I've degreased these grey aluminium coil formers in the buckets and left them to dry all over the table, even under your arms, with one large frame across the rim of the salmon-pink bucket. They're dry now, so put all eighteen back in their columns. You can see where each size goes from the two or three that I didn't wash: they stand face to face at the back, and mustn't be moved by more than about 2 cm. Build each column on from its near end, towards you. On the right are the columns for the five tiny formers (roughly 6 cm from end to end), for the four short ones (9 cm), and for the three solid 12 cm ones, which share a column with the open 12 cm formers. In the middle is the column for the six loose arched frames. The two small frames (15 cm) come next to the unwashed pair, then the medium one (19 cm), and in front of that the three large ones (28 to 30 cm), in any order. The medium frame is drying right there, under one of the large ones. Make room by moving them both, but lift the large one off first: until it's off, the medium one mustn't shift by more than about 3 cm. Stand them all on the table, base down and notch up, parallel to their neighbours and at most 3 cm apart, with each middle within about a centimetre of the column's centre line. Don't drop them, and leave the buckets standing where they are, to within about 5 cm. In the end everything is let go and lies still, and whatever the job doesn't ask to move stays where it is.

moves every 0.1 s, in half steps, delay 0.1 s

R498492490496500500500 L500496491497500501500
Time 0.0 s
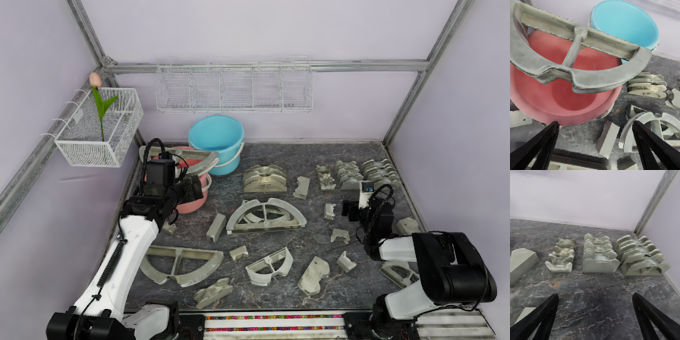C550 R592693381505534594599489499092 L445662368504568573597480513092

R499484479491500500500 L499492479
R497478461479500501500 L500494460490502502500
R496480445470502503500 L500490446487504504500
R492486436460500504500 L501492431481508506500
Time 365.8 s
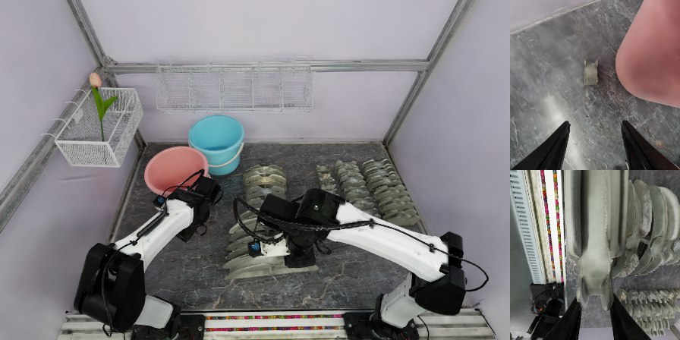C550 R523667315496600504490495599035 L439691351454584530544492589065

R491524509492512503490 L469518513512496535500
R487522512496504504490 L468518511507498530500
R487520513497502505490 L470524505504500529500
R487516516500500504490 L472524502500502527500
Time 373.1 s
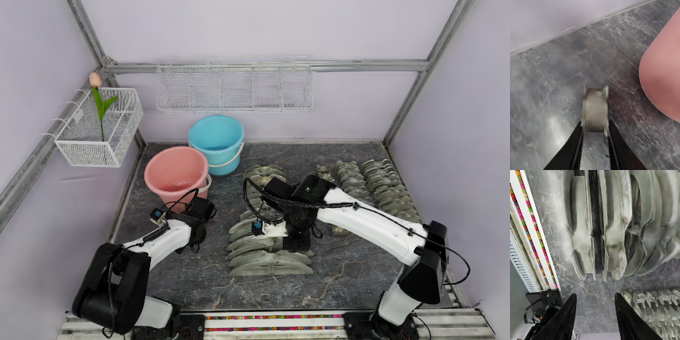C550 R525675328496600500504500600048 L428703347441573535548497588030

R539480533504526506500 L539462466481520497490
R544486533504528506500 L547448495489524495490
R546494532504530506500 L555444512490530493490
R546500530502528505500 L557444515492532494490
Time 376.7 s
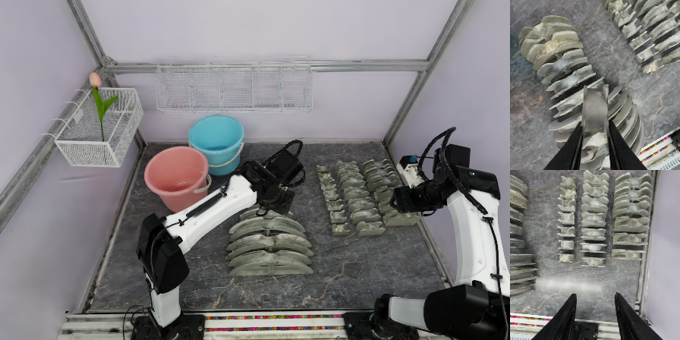C550 R604659352494591541599501511048 L519669357526590535587494451030

R504496511 L591458496514540480490
R503498508 L598458491515542479490
R502500505 L605458488516546477490
R500500504 L592458490516540477490
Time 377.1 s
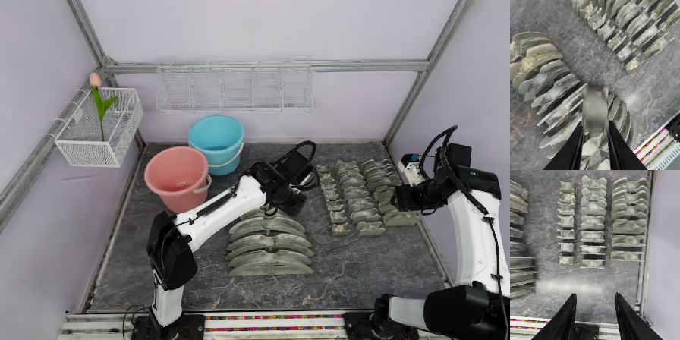C550 R604658353495591542600501510048 L528668355534589531578493438030

L599460485517544475490
L606460481518546473490
L594458487517538475490
L601460481518542473490
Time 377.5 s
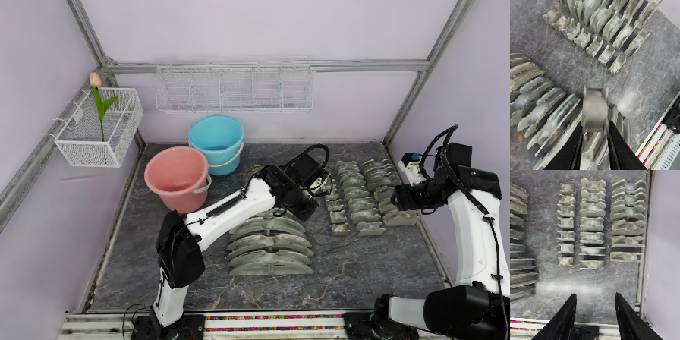C550 R605658353495590543600501509048 L539669352543586526562492422030

L607462478519546471490
L594460482518540473490
L601464477519542471490
L605466474521546468490
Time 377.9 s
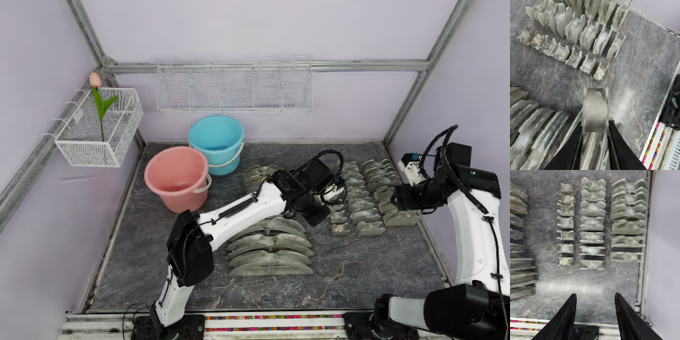C550 R605658353495590543600501509048 L549671349551584520547493412030

L596462479518540469490
L600472479519540467490
L602480475521542466490
L598478478521540466490
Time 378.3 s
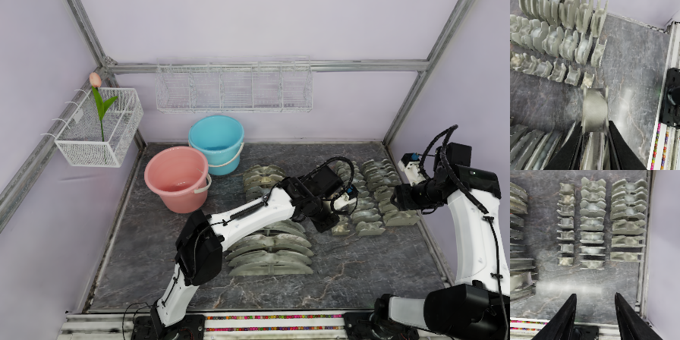C550 R605658353495590543600501509048 L559675345558580514531495405030

L592500477519538467490
L583522477517534470490
L578538479516532472490
L564546485513526475490
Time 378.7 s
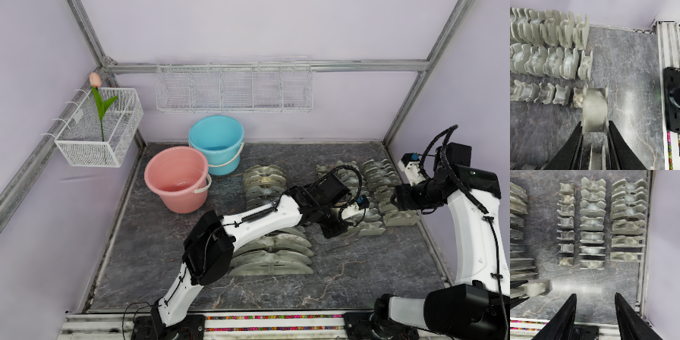C550 R605658353495590543600501509048 L567679343565575510517499401030

L551546487509520478490
L539538493506516479490
L538512496507512477490
L533502501506510479490
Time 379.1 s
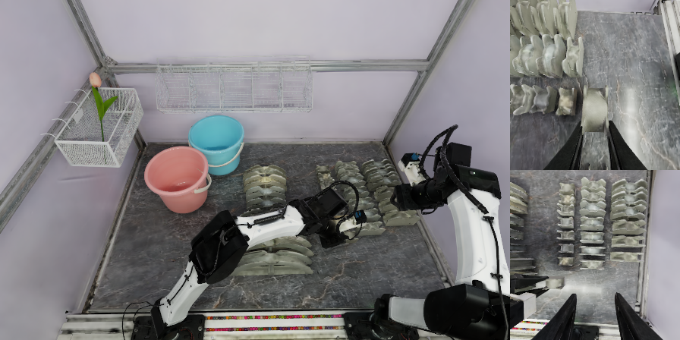C550 R605658353495590543600501509048 L570696341566575506509500400030

L530498504504508482490
L527498504504506484490
L523502503503506486490
L520504501502504487490
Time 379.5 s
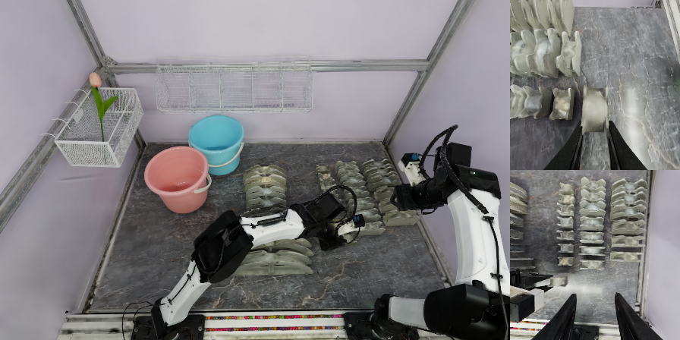C550 R605658353495590543600501509048 L571699341567574505507501400030

L519498503502504487490
L520494505500504487490
L520492505500504487490
L519494507502504487490
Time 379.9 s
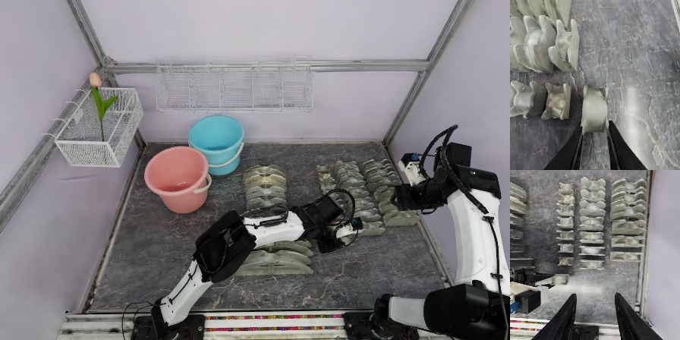C550 R605658353495590542600501509048 L570704341565576505507500400030

L518494504502504487490
L519488503502504487490
L521484504503504486490
L522478504503504486490
